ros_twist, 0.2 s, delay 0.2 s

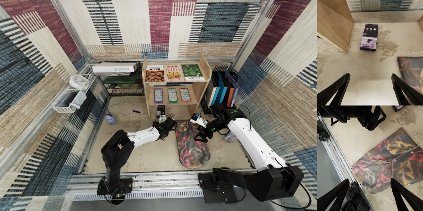R 231 -210 189, 5 50 -87, 79 -55 -27, 89. L 375 -1 80, 73 0 -68, -3 -100 -2, 89. Camera -24 37 799, 63 -2 -78, -5 -100 -1

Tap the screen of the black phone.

right_twist: {linear: {x: 0.000, y: 0.000, z: 0.000}, angular: {x: 0.00, y: 0.00, z: 0.00}}
right_gripper: {position: 0.090}
left_twist: {linear: {x: 0.002, y: 0.001, z: 0.003}, angular: {x: 0.00, y: 0.00, z: 0.00}}
left_gripper: {position: 0.090}
